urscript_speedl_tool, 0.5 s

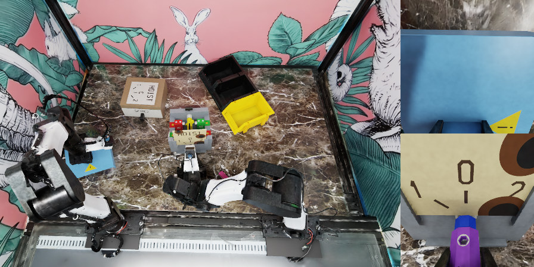R -35 811 334, -6 34 94, 100 0 6, 25. L -422 809 330, -5 100 3, 34 4 -94, 34. Camera 875, 0 88 47, 100 0 0

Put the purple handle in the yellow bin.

speedl(in_tool([0.000, 0.000, 0.000, 0.00, 0.00, 0.00]), a=5) # right
rq_move(255) # right
speedl(in_tool([0.000, -0.001, 0.013, 0.01, 0.00, 0.01]), a=5) # left
rq_move(255) # left
